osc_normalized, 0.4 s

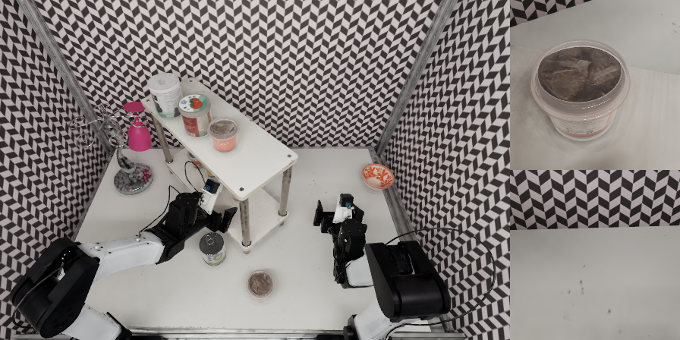R 377 -297 127, 98 -4 -18, -4 -100 0, 90. L 373 58 144, 75 -50 -43, -55 -83 0, 89. Camera -107 -48 883, 64 0 -77, 0 -100 -1

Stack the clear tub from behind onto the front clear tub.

[0.000, 0.000, 0.000, 0.000, 0.000, 0.000, -1.00, 0.005, 0.003, 0.007, 0.000, 0.000, 0.000, -1.00]
